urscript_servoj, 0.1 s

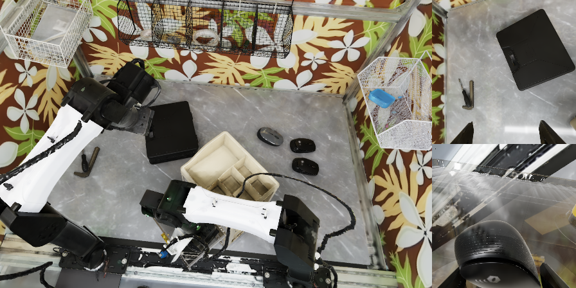R joints 76 108 90 -83 4 -67, 82 -7 117, 0 -19 -98, 62 77 -14, 69. L joints -31 90 108 -85 -24 -18, 316 198 305, 51 17 -84, -6 -97 -23, 66. Camera -91 -46 887, 52 2 -86, 9 -100 3
servoj([1.3215, 1.8822, 1.5782, -1.4487, 0.0618, -1.1612]) # right
rq_move(71) # right
servoj([-0.5351, 1.5681, 1.8876, -1.4776, -0.4140, -0.3160]) # left
rq_move(80) # left

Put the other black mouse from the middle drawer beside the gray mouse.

servoj([1.3436, 1.9195, 1.7377, -1.5434, 0.0620, -1.1418]) # right
rq_move(179) # right
rq_move(78) # left
